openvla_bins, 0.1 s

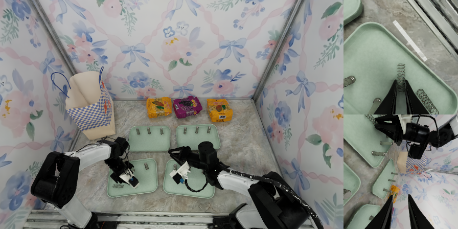R 1 180 798, -87 -13 48, -28 -67 -69, 30. L -203 329 852, 35 79 50, -65 59 -48, 16. Camera 878, -3 -64 -76

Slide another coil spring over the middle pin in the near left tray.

128 128 128 128 128 128 85 128 121 121 127 127 127 0
